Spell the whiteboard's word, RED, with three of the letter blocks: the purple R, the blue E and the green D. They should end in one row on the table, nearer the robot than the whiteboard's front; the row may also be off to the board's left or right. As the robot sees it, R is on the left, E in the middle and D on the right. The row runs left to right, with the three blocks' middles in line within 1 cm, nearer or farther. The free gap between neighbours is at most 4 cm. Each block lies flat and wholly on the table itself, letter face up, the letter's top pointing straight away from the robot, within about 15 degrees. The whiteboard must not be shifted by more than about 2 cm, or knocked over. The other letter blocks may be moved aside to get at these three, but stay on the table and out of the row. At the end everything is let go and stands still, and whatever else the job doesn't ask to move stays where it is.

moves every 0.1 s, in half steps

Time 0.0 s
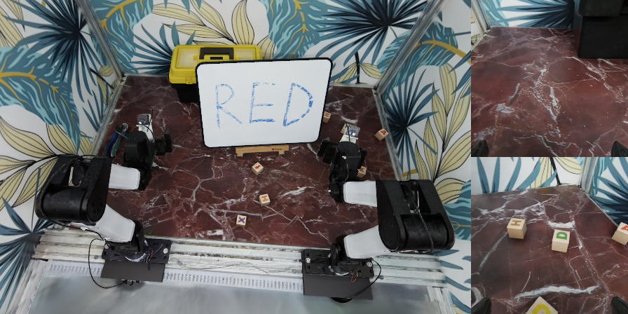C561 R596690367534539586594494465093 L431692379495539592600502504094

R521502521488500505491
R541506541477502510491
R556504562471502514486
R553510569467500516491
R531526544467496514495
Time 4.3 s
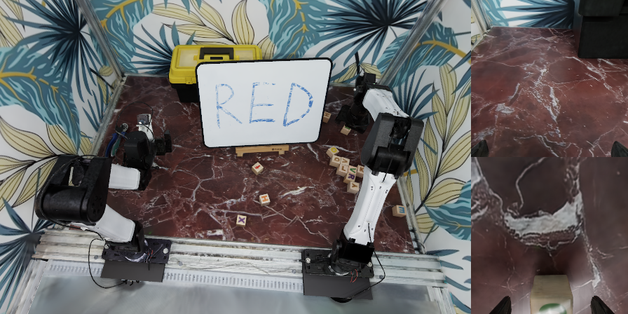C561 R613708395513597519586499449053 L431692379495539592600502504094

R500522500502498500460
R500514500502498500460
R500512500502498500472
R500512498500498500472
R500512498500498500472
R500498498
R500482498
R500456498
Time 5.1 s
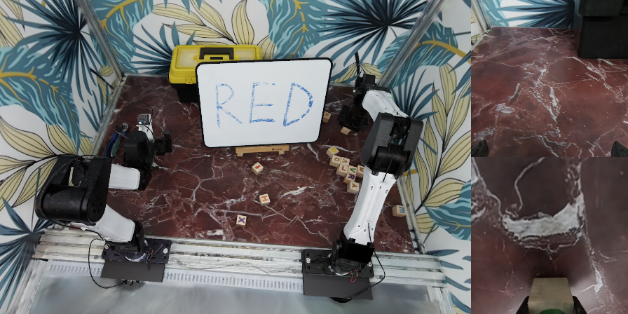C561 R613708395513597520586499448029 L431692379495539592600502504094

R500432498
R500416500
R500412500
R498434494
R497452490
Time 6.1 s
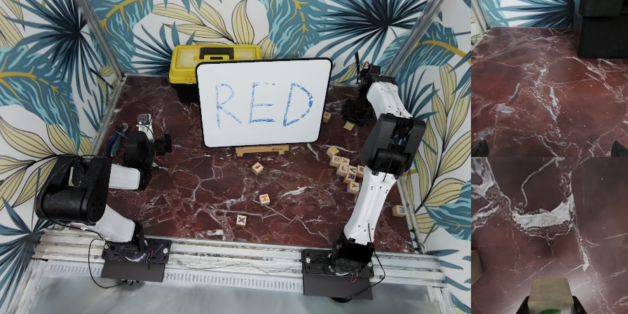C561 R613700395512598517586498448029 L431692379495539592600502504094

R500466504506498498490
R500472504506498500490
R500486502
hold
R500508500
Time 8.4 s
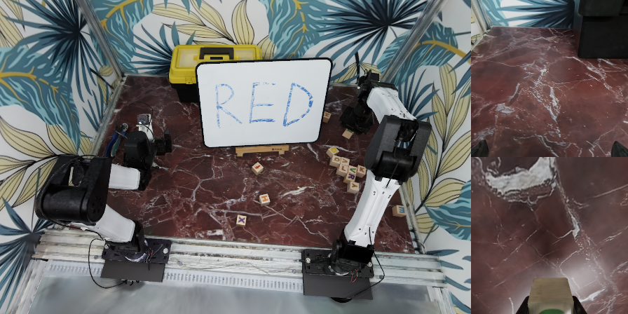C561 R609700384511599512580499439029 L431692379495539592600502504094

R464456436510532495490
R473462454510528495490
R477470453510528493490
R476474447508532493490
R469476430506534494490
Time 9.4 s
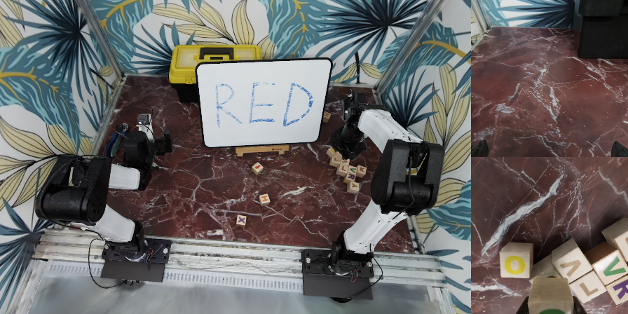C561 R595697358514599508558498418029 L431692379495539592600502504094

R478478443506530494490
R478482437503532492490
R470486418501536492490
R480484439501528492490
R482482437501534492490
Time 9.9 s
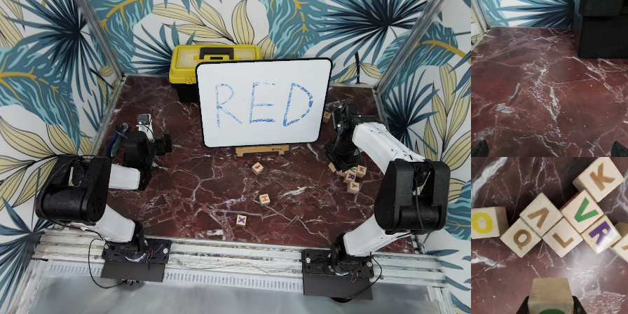C561 R589695348516598508545500411029 L431692379495539592600502504094

R483486429501540492490
R483488427499536492490
R483488425499540492490
R483492427499546490490
R483502425497552488490
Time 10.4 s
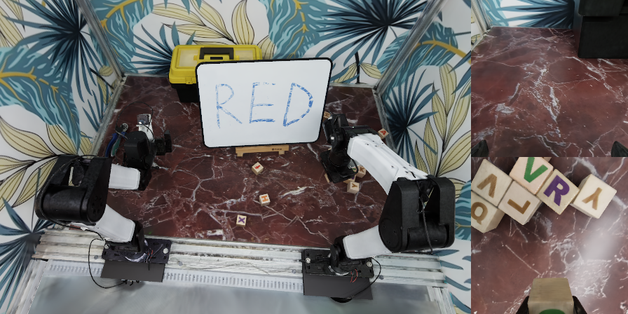C561 R583695336518598505526500403029 L431692379495539592600502504094

R487508427497556488490
R498514444499558486490
R505520454501558486490
R510520469501542488490
R513524479499528488490
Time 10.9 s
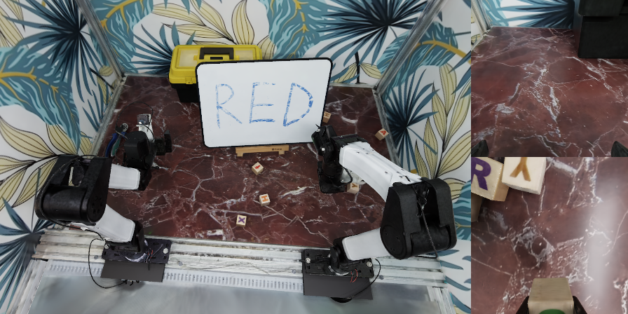C561 R580699329521598499499499400029 L431692379495539592600502504094

R511524489499516490490
R511526491499508490490
R510516493501504490490
R510514493501504490490
R510512495499502490490
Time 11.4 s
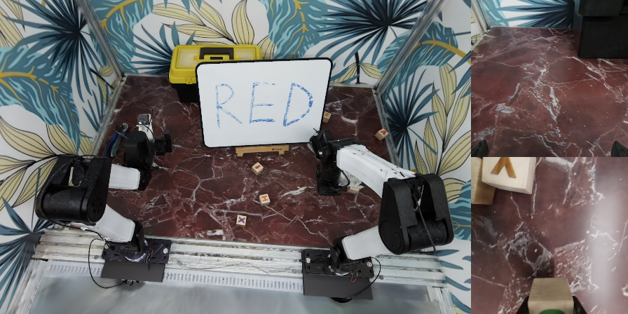C561 R580704328521598498493500400029 L431692379495539592600502504094

R511516491497502490490
R511516491497502490490
R511516489499502490490
R511516491499502492490
R511510491499502492490
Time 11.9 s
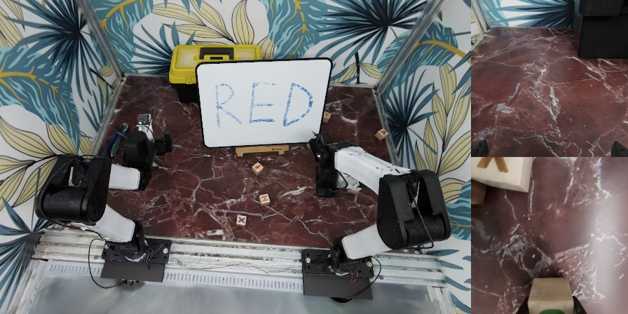C561 R580707328522598498493500400029 L431692379495539592600502504094

R512504493497502490490
R511500491497502490490
R511498489497502490490
R511496491497502492490
R511496491497500490490
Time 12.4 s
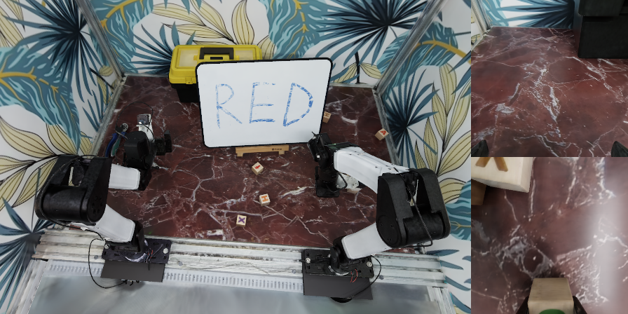C561 R580708328522597498493500400029 L431692379495539592600502504094

R509498489497500492490
R507498489498500494490
R505498490
R503498492
R502498494
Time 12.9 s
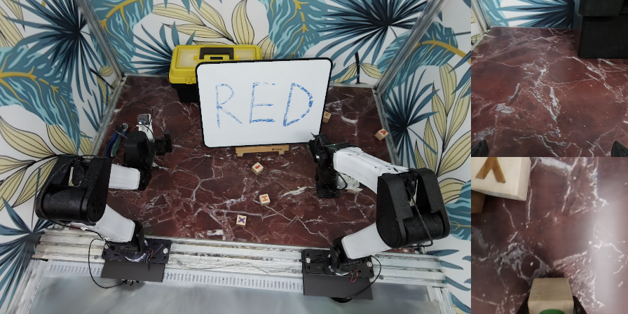C561 R582708327526597497492499400029 L431692379495539592600502504094

hold
hold
hold
hold
hold
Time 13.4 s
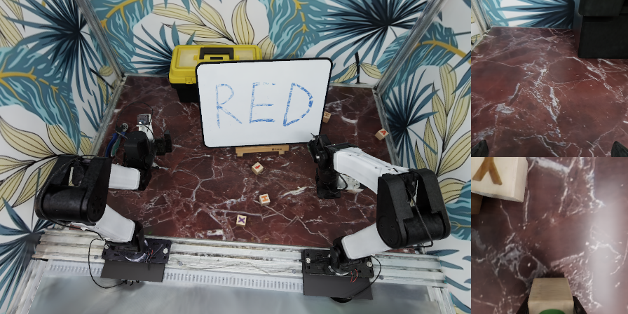C561 R582708327526597497492499400029 L431692379495539592600502504094

hold
hold
hold
R498500500500500500533
R498500500500500500533
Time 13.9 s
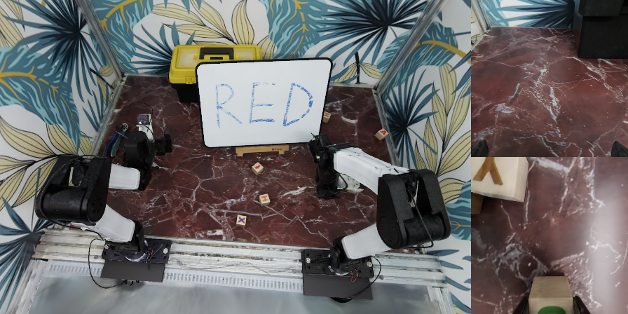C561 R582708327526597497493499400046 L431692379495539592600502504094

R498500500500500500527
hold
hold
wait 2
R500488500
R500476500
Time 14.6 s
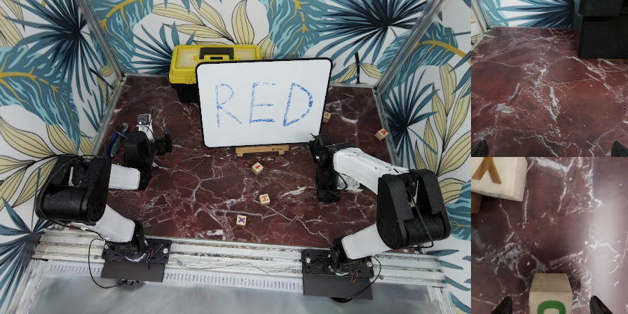C561 R582707326526597497493499400060 L431692379495539592600502504094

R500460502
R499448508
R524430502502500498500
R547418491500502494500
R575434481495502492500
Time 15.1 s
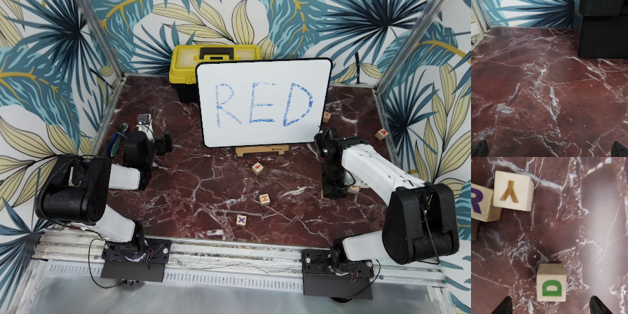C561 R585696327526597499490501401060 L431692379495539592600502504094

R591456476493500490500
R594480474491494489500
R567490481493490492500
R567496481493488492500
R573498483495490492500
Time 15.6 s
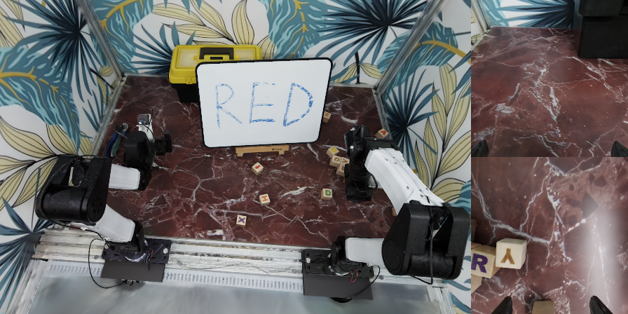C561 R600692321529595494487498401060 L431692379495539592600502504094

R587498484497492490500
R566496496499490490500
R566496500501488490500
R576498499501490488500
R572498497503492490500
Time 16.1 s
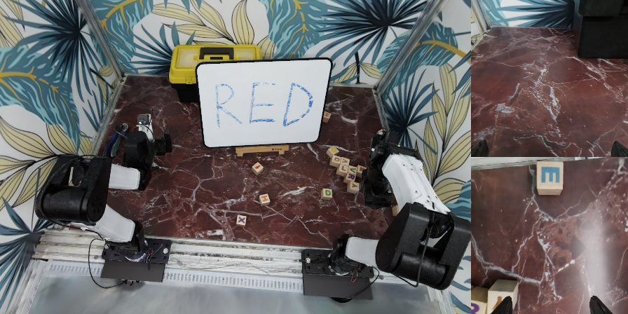C561 R613692317532594492485496401060 L431692379495539592600502504094

R574496499503492486500
R574494501503490486500
R576494503503492484500
R578496501501494482500
R566498504501494482500
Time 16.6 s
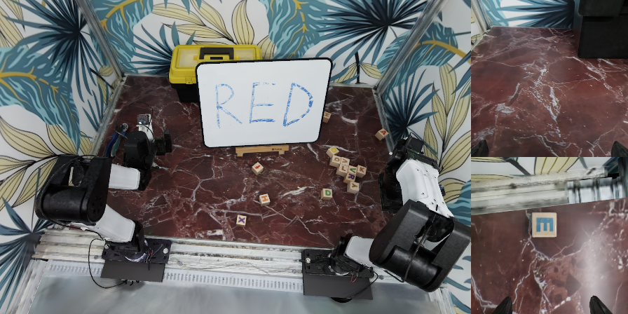C561 R625692314538592491485497401060 L431692379495539592600502504094

R562502504499494482500
R554506504499496482500
R550508505499498482500
R547508507501498482500
R547508507501500480500
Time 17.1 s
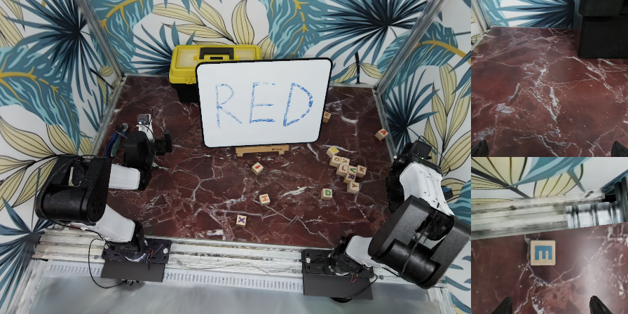C561 R632693312544589490484496401060 L431692379495539592600502504094

R539506507501498484500
R535508508501500484500
R533508508503500486500
R533510508503500486500
R529512508501500486500
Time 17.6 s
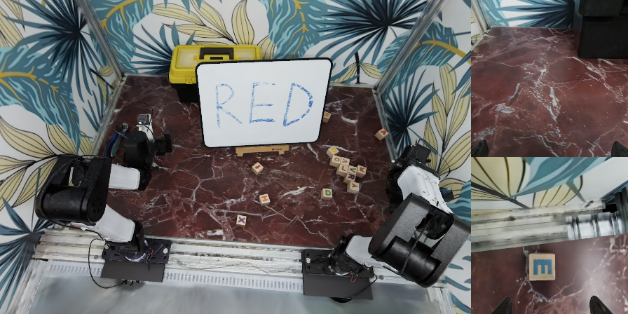C561 R634695311549586489484497401060 L431692379495539592600502504094

R527514510501500484500
R525514510501500484500
R523508512503500486500
R521502515505500488500
R519498517505500490500
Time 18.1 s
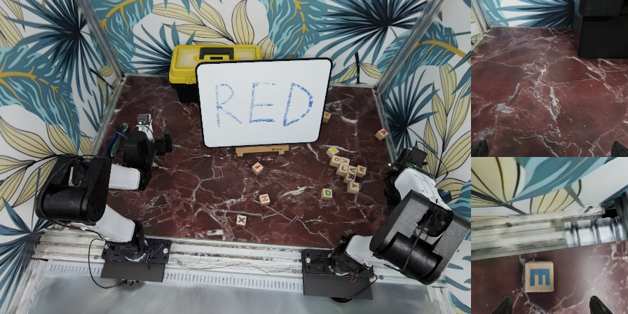C561 R636698311553584488483496402060 L431692379495539592600502504094

R517498513503500492500
R515498513504500494500
R515498511504500494500
R513498511
R509498507
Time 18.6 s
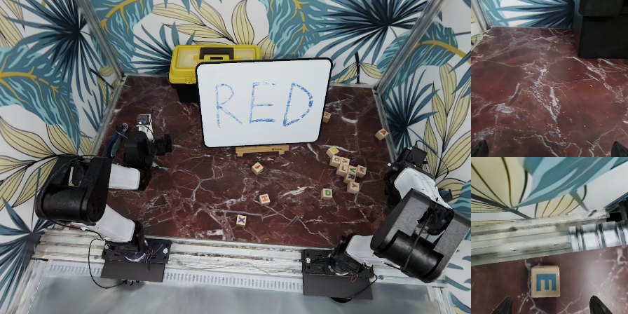C561 R637698312555583489483498402060 L431692379495539592600502504094

R506498504
hold
hold
hold
hold
R508510499
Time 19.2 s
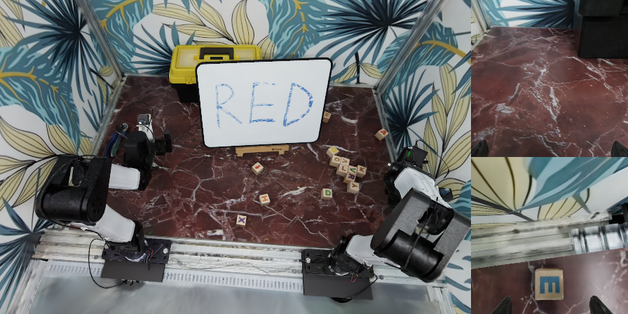C561 R638697312556582489483499402060 L431692379495539592600502504094

R516522501
R516530503
R514534501
R508534503
R506534504
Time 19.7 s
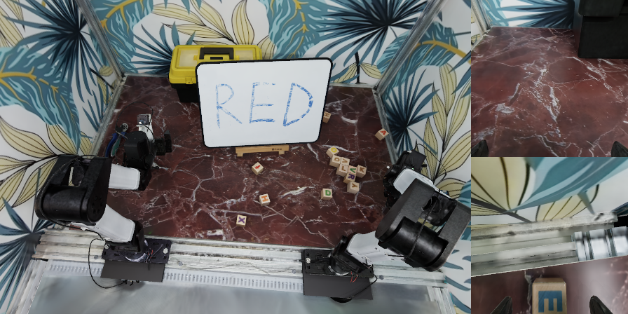C561 R640703312555582488483497402060 L431692379495539592600502504094

R502536504
R502536506
R502524506504498500460
R502512506504498500460
R502502506504498500460
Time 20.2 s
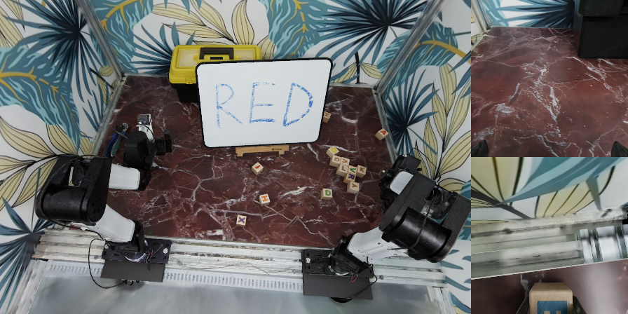C561 R640708312556582488484497401029 L431692379495539592600502504094

R500502504504500502472
R498504502502500502472
R498504500502500502472
R496490500
R494478500
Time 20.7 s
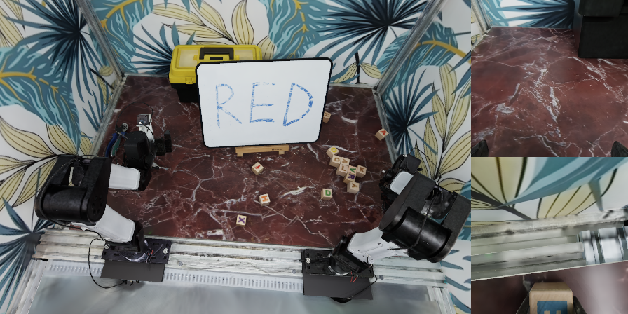C561 R641708312556582489484497401029 L431692379495539592600502504094

R478454503
R466430508
R455422513
R447430510
R458458495498506502490
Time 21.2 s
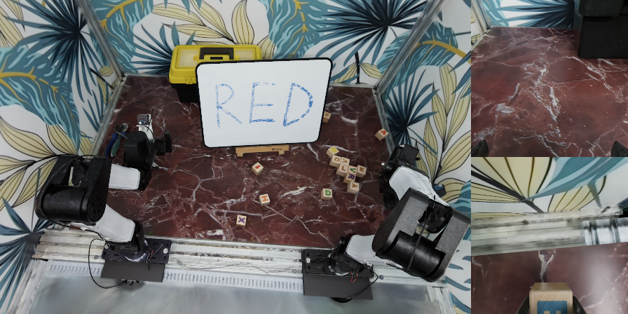C561 R634698316556583493487500401029 L431692379495539592600502504094

R477476486496508502490
R493486484496508500490
R499484492500506498490
R502482498502506496490
R502482500502506496490
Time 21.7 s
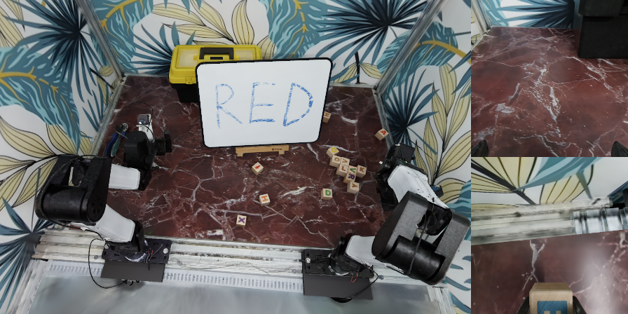C561 R632697314554584490485497401029 L431692379495539592600502504094

R504484500502504496490
R504488500
R502494500
hold
hold
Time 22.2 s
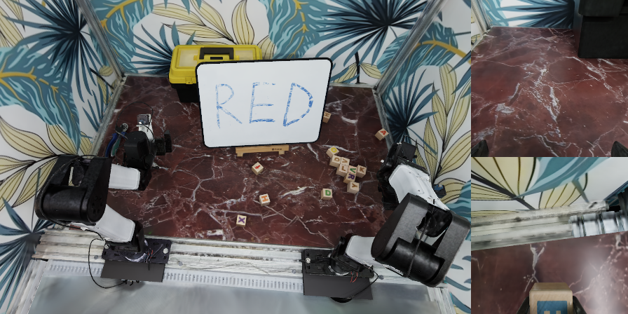C561 R632695314555583489483498401029 L431692379495539592600502504094

hold
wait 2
R500502500486480503490
R500500500474462504490
R500502500454434507490
R500502500439412510490
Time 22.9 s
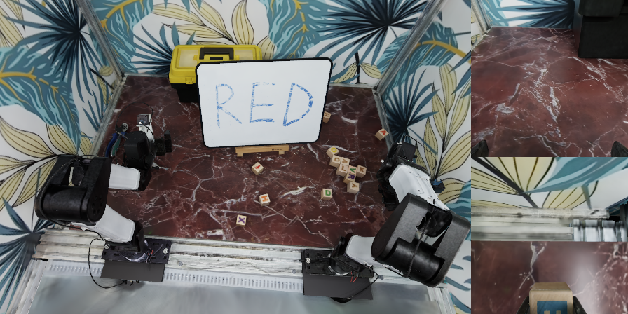C561 R632695314555583489501486401029 L431692379495539592600502504094

R498502500429396513490
R498502502423390513490
R498502500421386513490
R498502502421384513490
R498502502425390515490
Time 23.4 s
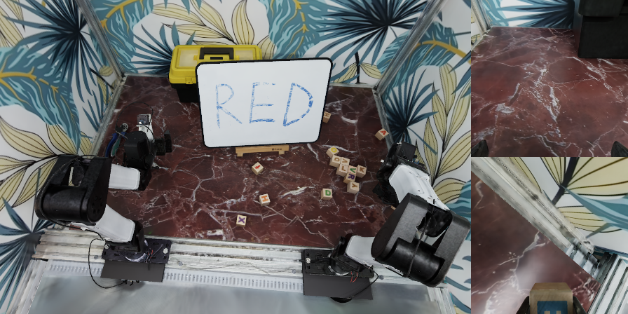C561 R633695313556582488553454429029 L431692379495539592600502504094

R498502502431398513490
R480502505447416520490
R463502511460432527490
R447504516470442534490
R435508516477448540490
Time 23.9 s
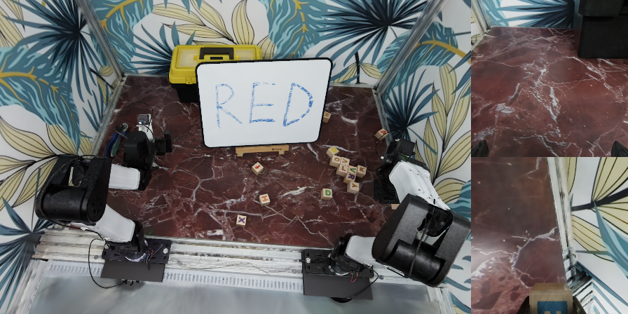C561 R629694315552585489583447482029 L431692379495539592600502504094

R429514511479452542490
R424516509481452543490
R424514509483452545490
R424512509485454545490
R423512511487452545490
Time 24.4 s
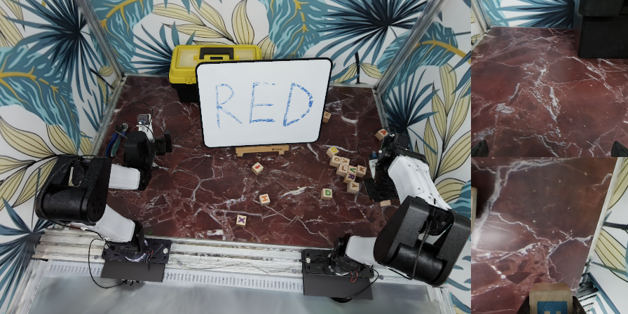C561 R619693318537592492593463509029 L431692379495539592600502504094

R418514510487452545490
R418514508489450545490
R418512508489452547490
R420512507491450547490
R418510510493450547490
